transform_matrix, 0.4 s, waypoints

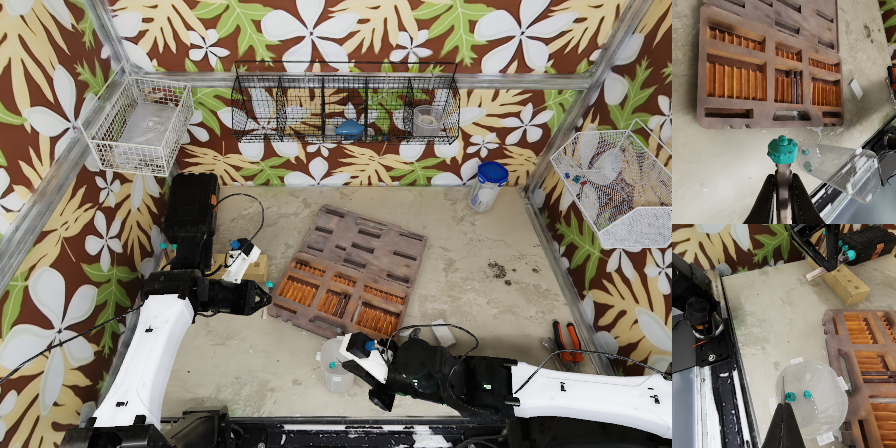R 103 38 193, 31 80 -51, 93 -36 0, 2. L 245 213 181, 31 -60 -74, -31 -80 52, 10. Camera -116 60 885, 63 0 -78, 0 -100 0
right matrix: 0.180 0.934 0.309 0.103 0.476 -0.358 0.803 0.038 0.861 0.002 -0.509 0.193; gripper: 0.002
left matrix: 0.900 -0.311 0.305 0.245 -0.072 -0.797 -0.599 0.213 0.429 0.517 -0.740 0.181; gripper: 0.010

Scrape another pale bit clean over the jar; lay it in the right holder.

right matrix: 0.180 0.933 0.311 0.104 0.475 -0.360 0.803 0.038 0.861 0.003 -0.508 0.193; gripper: 0.000
left matrix: 0.968 -0.192 -0.164 0.138 -0.247 -0.589 -0.770 0.131 0.051 0.785 -0.617 0.198; gripper: 0.000
